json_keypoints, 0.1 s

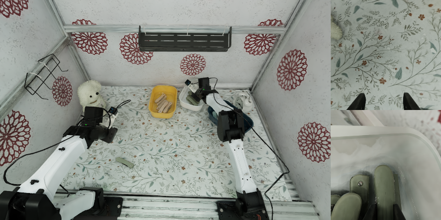R 689 -172 30, 76 13 -63, 56 -63 54, 22. L 297 292 137, 56 -2 -83, -33 -92 -21, 45. Camera -102 6 792, 63 3 -77, 3 -100 -1
{"right": {"points": [597.1, -187.6, 106.2, 676.8, -158.8, 18.7, 700.3, -185.2, 41.5]}, "left": {"points": [229.4, 293.6, 236.1, 286.2, 261.8, 130.2, 307.9, 321.6, 143.9]}}

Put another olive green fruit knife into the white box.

{"right": {"points": [601.9, -190.8, 118.1, 691.8, -167.7, 41.4, 702.5, -180.3, 52.7]}, "left": {"points": [229.4, 293.7, 236.0, 286.2, 261.4, 130.1, 308.1, 322.0, 143.9]}}
